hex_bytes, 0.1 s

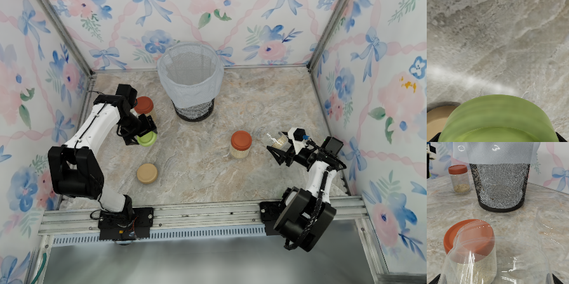R 239 776 413, -76 16 63, 64 3 77, 78. L -256 818 454, 23 97 8, 86 -24 46, 81. Camera 938, 1 88 47, 100 -1 0

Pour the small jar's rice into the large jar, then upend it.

81188C8777C880E81C49F85379987F87D82577E91B
